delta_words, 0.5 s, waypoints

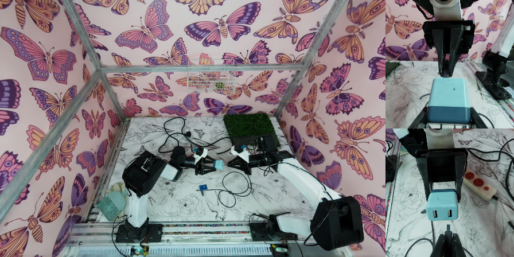R 179 691 373, -85 52 14, 22 11 97, 8. L 103 712 379, 99 -2 -15, -15 -9 -98, 40. Camera 871, 0 75 66, 100 0 0

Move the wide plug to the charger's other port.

R left 3 up 13 away 2 tipaway 2 ccw 1 tipleft 2 close 8 L close 40
